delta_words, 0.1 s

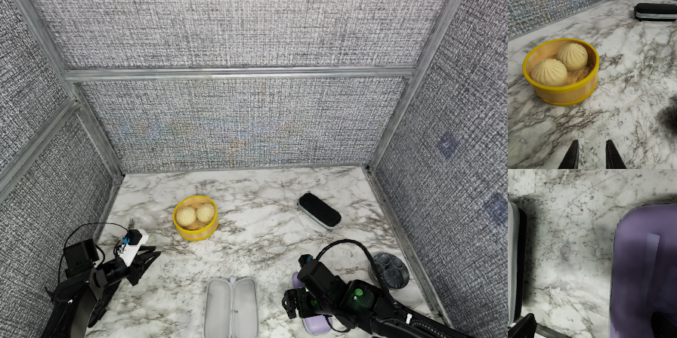R 135 784 231, -35 90 27, 93 30 22, 92. L -294 722 346, 59 45 67, 75 0 -66, 21. Camera 864, 0 72 69, 100 -1 0

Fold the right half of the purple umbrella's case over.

R left 4 down 18 away 3 tipaway 1 cw 2 tipleft 1 open 1 L right 0 tipaway 0 open 1
